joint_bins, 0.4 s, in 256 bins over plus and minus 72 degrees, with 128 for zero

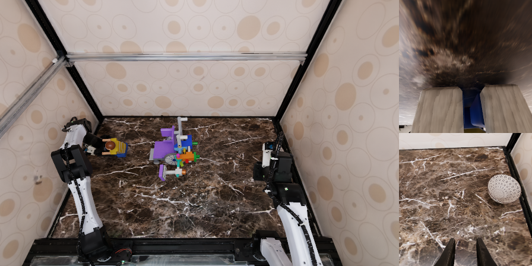R joints -3 49 46 -38 -1 0, 278 -320 209, 75 -3 -66, -4 -100 0, 27. L joints 22 152 135 -78 29 -72, 482 417 17, 12 -47 -87, 99 12 8, 63. Camera -109 -58 888, 64 -1 -77, 0 -100 1

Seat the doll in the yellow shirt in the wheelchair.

128 128 128 128 128 128 73 126 114 124 120 128 125 62
